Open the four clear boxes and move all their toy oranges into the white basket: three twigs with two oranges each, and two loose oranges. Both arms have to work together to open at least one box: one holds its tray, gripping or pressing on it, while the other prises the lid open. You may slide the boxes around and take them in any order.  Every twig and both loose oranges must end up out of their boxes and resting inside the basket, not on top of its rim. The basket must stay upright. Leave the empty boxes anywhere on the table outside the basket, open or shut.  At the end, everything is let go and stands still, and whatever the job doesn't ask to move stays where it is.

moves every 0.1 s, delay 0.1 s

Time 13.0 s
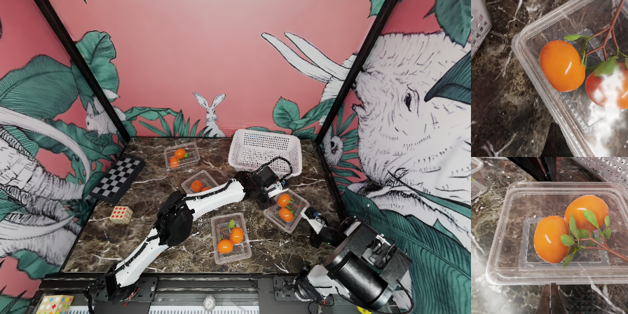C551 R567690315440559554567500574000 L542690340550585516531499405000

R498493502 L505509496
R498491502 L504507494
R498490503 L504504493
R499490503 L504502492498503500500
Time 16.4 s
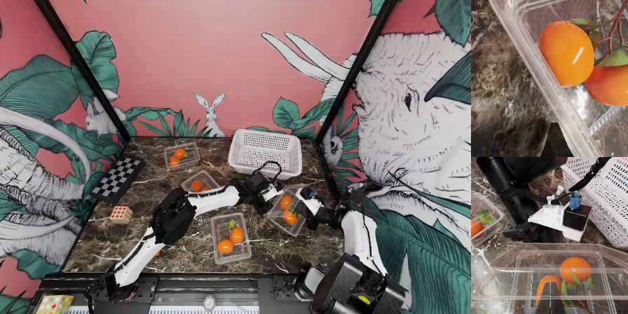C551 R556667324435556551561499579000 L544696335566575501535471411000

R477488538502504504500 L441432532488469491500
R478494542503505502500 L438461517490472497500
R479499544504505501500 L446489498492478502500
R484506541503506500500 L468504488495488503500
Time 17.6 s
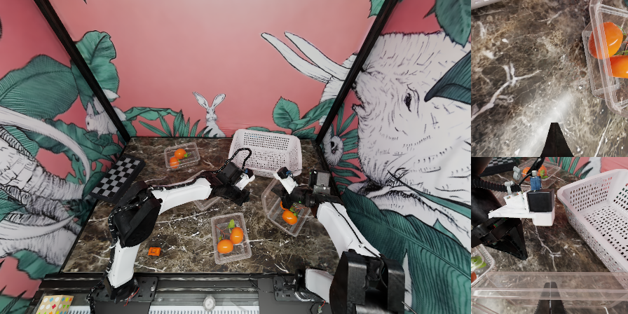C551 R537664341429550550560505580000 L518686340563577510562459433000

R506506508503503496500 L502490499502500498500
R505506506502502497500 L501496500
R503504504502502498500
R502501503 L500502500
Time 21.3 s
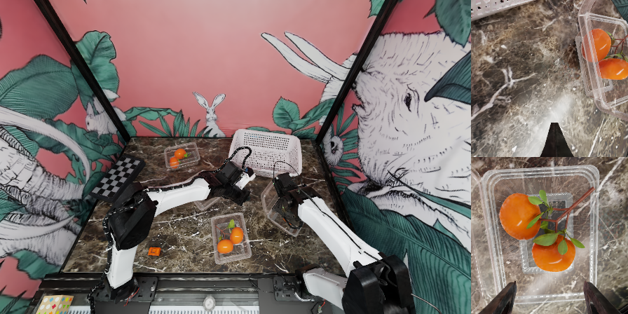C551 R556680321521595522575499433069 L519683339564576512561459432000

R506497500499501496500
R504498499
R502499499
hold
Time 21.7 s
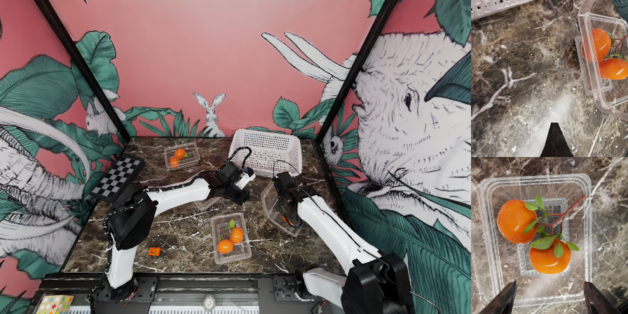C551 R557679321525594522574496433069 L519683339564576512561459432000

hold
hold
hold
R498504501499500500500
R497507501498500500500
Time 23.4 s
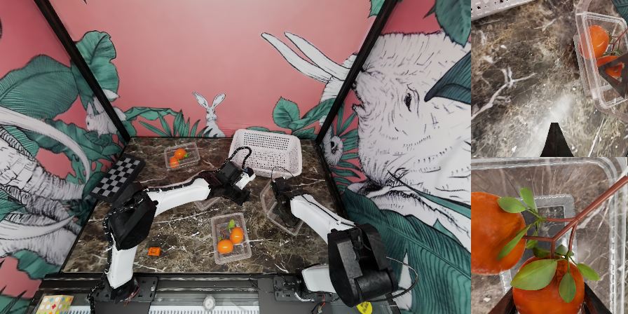C551 R559694324527595518573492432057 L519683339564576512561459432000

R501506496498499501494
R501504496498499501494
R500499496498499501495
R500494496498500500495
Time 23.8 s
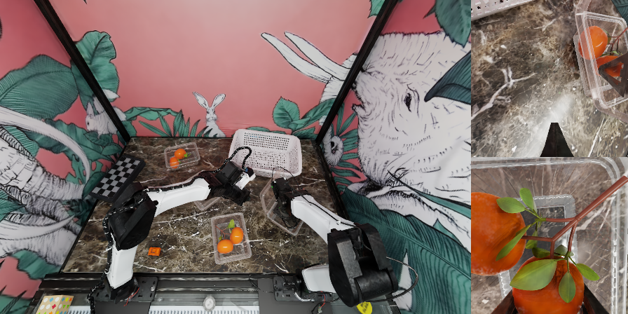C551 R560695324527595518573492432054 L519683339564576512561459432000

R500475496498500500507
R500456497
R499445498
R500445498
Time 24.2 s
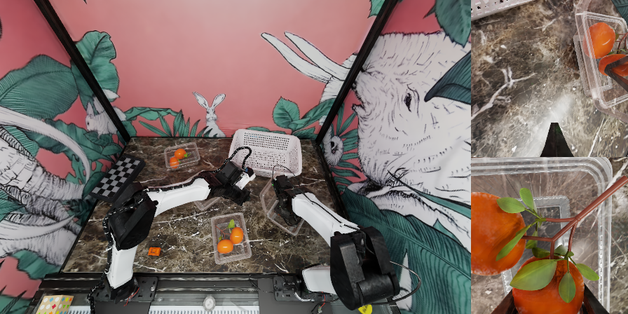C551 R560689324527595517573491433054 L519683339564576512561459432000

R501464493
R502481490497500500500
R501490491
R500491496
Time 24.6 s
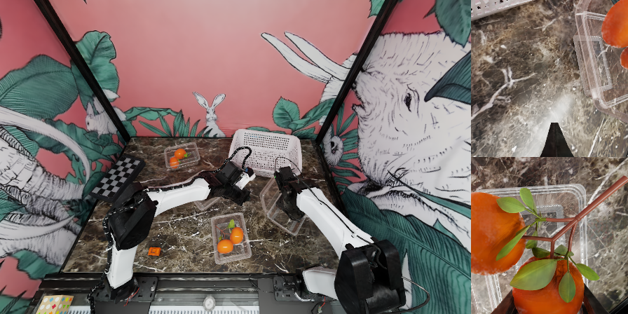C551 R560679324527595517573491433054 L519683339564576512561459432000

R499490499
R499490501
R498490502
R498491502
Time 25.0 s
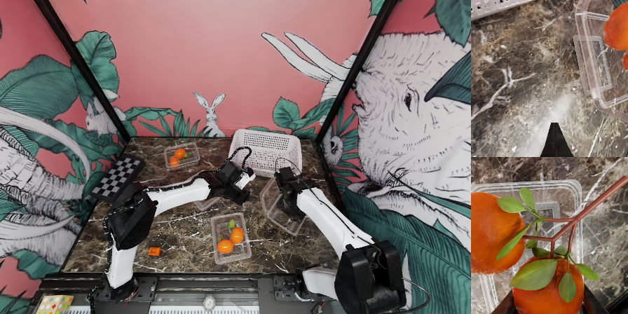C551 R560679323527595515573490433054 L519683339564576512561459432000

R499494502
R499497501
hold
hold
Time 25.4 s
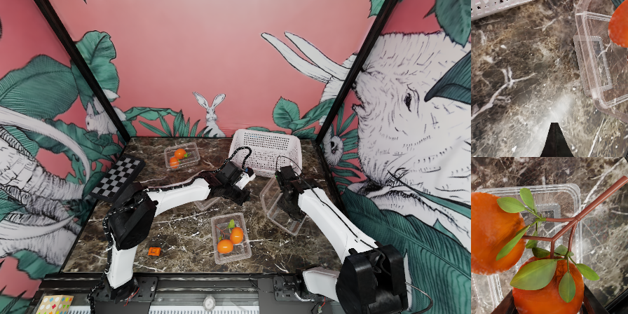C551 R560677323526595517574492433054 L519683339564576512561459432000

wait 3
R503498503501501499500 L499490501502499497507
R506495505502502499500 L498481503503498494500
R515481521507505497500 L485458503505495487500
R525468534511508496500 L472437501507493480500
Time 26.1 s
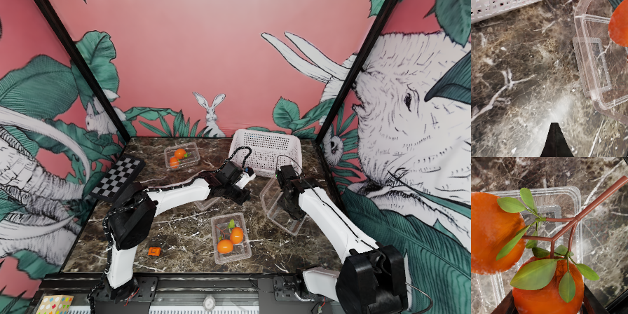C551 R560675325526595518573493432054 L519682339565575513561458432000

R531456553515507494500 L450423501508490474500
R534452564516504492500 L439417505510488469500
R529455572514498490500 L429432503510487469526
R524458578513493489500 L425447500510488470526
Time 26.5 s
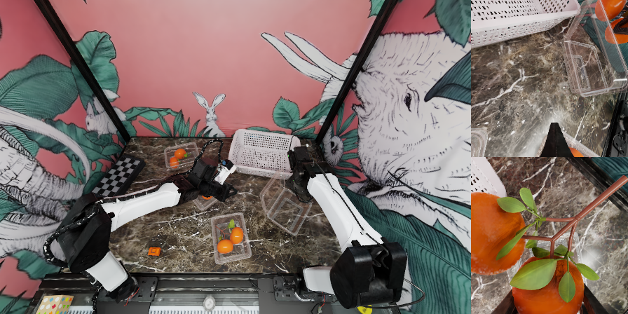C551 R568661341530590530566503425054 L502664339577558525559449437005

R510468583509486488500 L422466499510486473516
R500476586507481487500 L419476499510485474500
R482492584503476487500 L419497501507481478500
R469505580500474487500 L420514502504479482500
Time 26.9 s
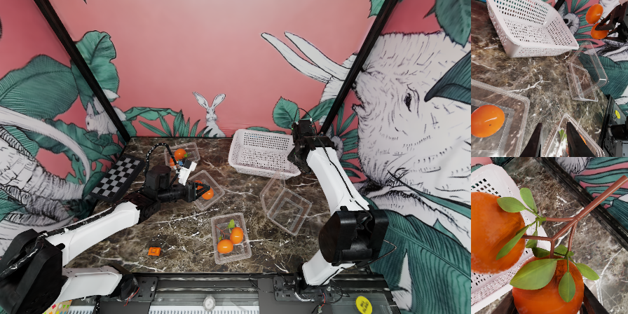C551 R571650367533584543575504434054 L473658340581538544558439446026

R452521571497472487500 L433534499497479488500
R443532564495473488500 L444545496491481492500
R440543552494476489500 L467533494493488495500
R440548545495479490500 L481523495495493497500
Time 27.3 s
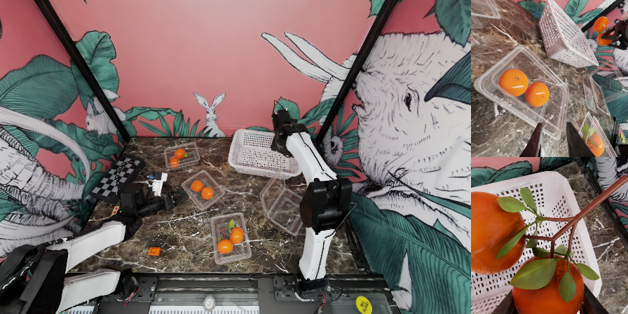C551 R555657389528583548590494458054 L450672340572535560562428468026

R444556537496484491500 L493507496499498498500
R446560535498488492500 L496500498
R458561529499492493500 L498499498
R468560524500494494500 L498500497
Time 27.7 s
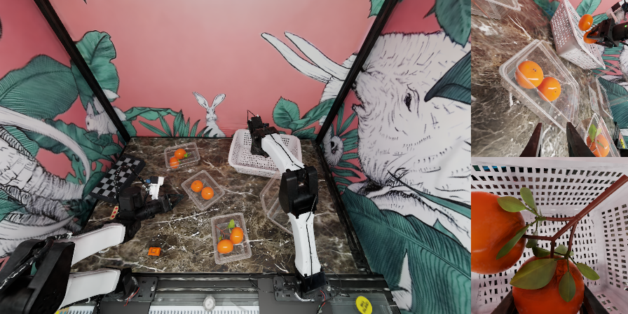C551 R536676399525585546596485476054 L447676339570536561562426473026

R485547516501497496500 L498500497
R495534513502499497500 L498500497
R500519512503500498532 L498500497
R501515509503500498532 L499500498
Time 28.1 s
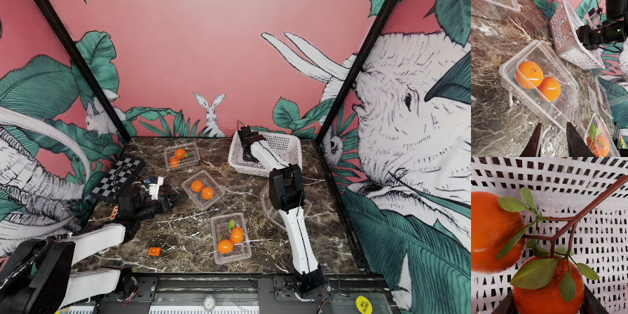C551 R530690402526586545596482480061 L447676339570536561562426473026

R502515507501500497518
R502515505 L500498500
R502515503
R502512503
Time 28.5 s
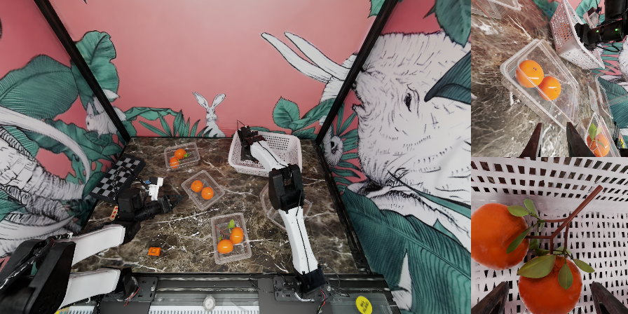C551 R529691403526585546596482480085 L447676339570536562562426473026

R502510503
R502509503
R501506502
R501503501
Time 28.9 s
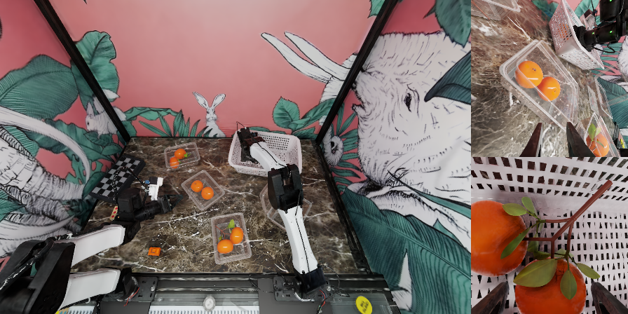C551 R530693404527584546596480480085 L447676339570535562561426472026

hold
hold
hold
hold
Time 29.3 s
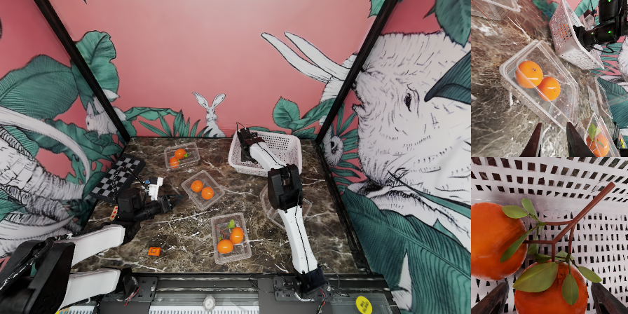C551 R530693404528584547596480480085 L447676339570535562561426472026

hold
L500503500497498496500
L501506501494497492500
L503516505483492478500
L505526508473487465500
L505526509470485459500
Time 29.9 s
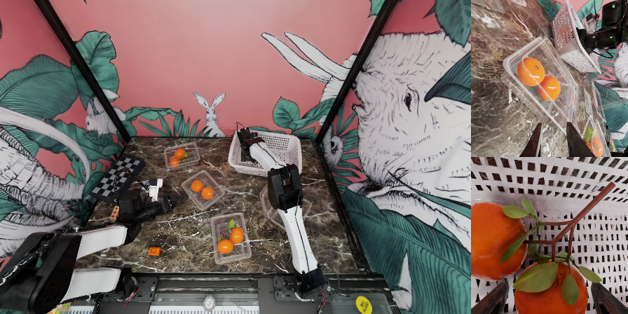C551 R530693404528584547596480480085 L447680339571534562554417483026

L506515511474484459500
L507493516489488470500
L509482517498493480500
L513480519503497489500
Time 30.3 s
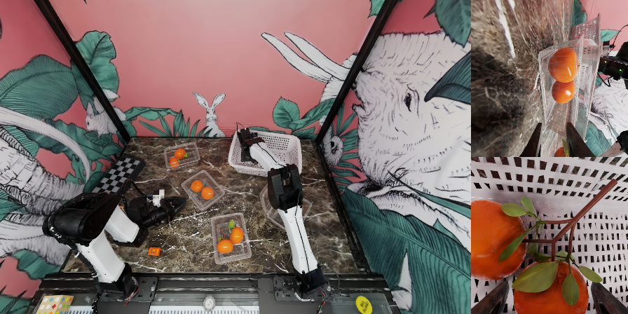C551 R530693404528584546596479480085 L447690341572529564523404518026

L519487521503499495500
L517496519
L512501515
L506505511499497500495
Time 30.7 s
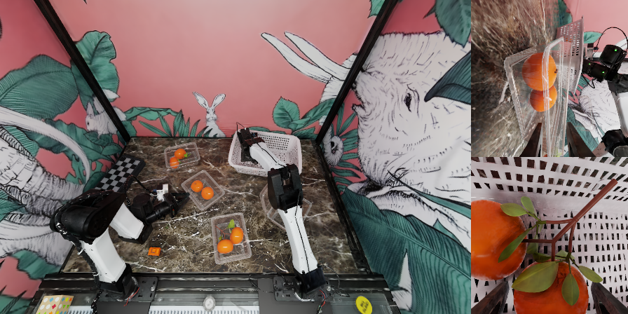C551 R530693404528584546596479480085 L452685345573521564516402514026

L505505510499497500495
L505505509499498500491
L504503508500499500491
L503503507500499501491
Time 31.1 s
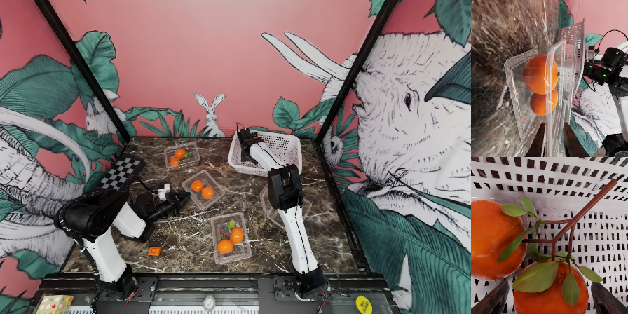C551 R530693404528584546596479480085 L453686347573522565516402515017

L503503506500499501493
L503503505500499501495
L503503505500499501495
L502503504499499501495
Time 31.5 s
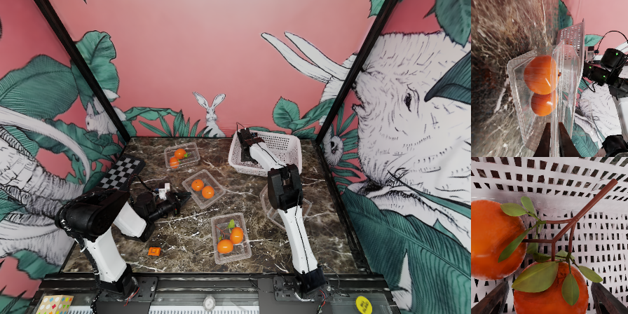C551 R530693404528584546596479480085 L453685348572521566516402514008

L501504502499499500495
L500499500499500500506
L500493499
L500488499
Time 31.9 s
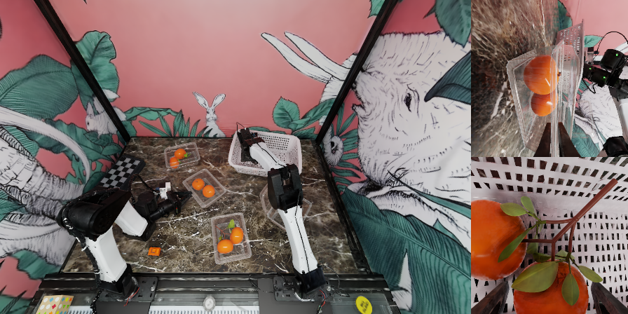C551 R530693404528584546596479480085 L454685349572521566516402514008

L499484499
L500486500
L500490500
L500494500
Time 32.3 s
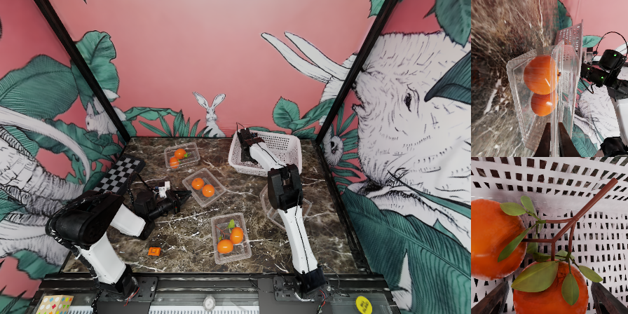C551 R530693404528584546596479480085 L454683348572523566516403516008

L500492501
L500491501
L500490502
L500490502
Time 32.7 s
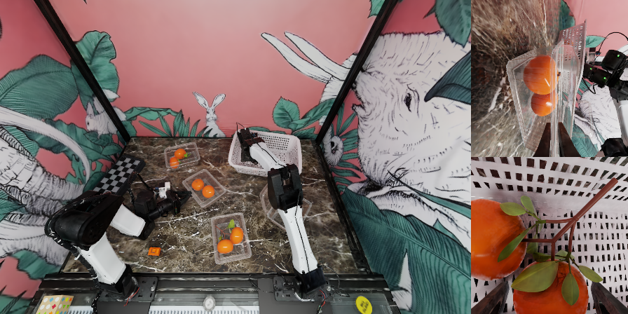C551 R530693404528584546596479480085 L454684348572524565517403518008

L500492501
L500495501
L501498500
hold
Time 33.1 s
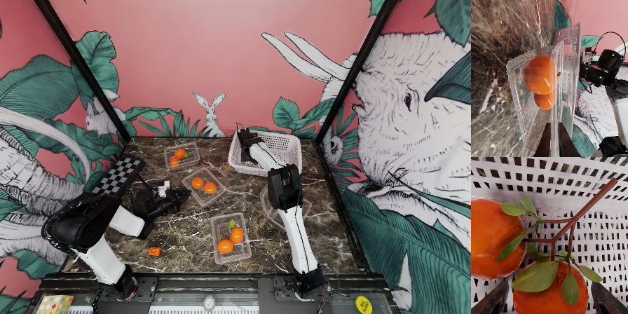C551 R530693404528584546596479480085 L454682348572522566516403515008

hold
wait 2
L503501497500503500500
L506502495499506500500
L515505490497515500500
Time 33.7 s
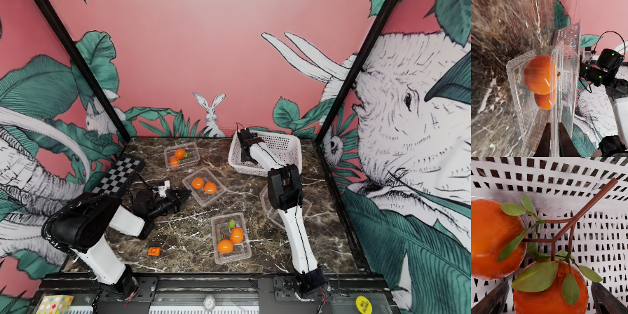C551 R530693404528584546596479480085 L454681348573522565516402515008

L522509486496523501500
L529510487496529501500
L532514488495532501500
L531515493496529502500
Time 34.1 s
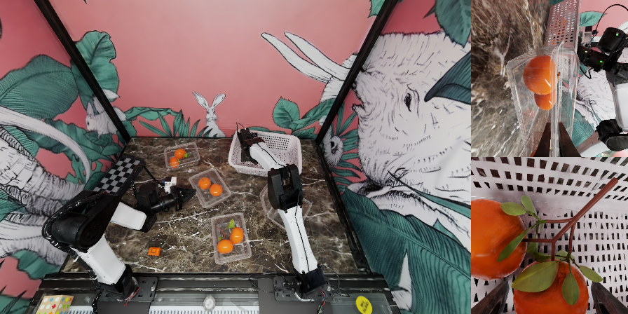C551 R530693404528584546596479480085 L461679348584521550517402511008

L529514497497525502500
L523512497498518502500
L516511499499511501500
L508519495498506501500
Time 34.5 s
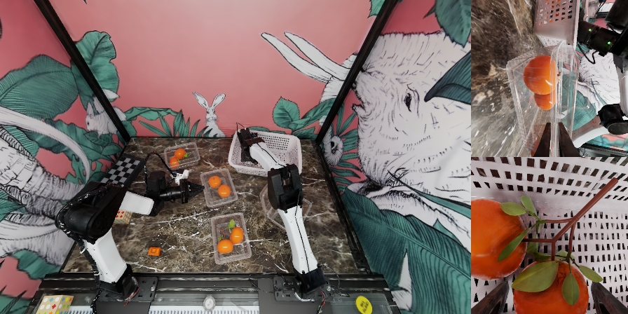C551 R530693404528584546596479480085 L469678351593520531519402505008

L504527494497504501500
L502528494497503501500
L502523495499503501500
L502514496501503501518
